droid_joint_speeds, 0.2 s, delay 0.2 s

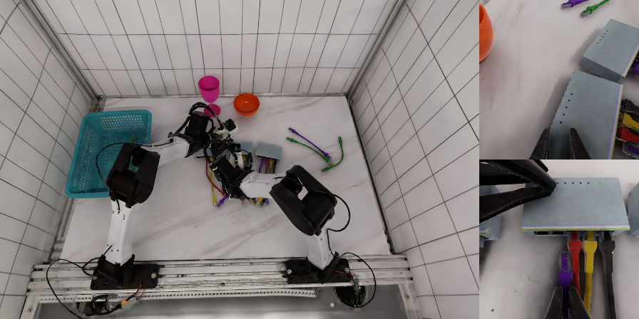R joints 46 114 61 -4 32 38, 368 -53 18, 69 -5 -72, -4 -100 4, 5. L joints -27 134 90 0 32 29, 475 -33 37, 30 -75 -59, -93 -36 -1, 16. Camera -81 -39 915, 48 -2 -88, -3 -100 1

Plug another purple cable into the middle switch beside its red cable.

[0.01, 0.00, 0.00, -0.01, 0.01, 0.01, 1.00, 0.00, 0.00, -0.01, 0.01, -0.01, -0.01, 0.82]
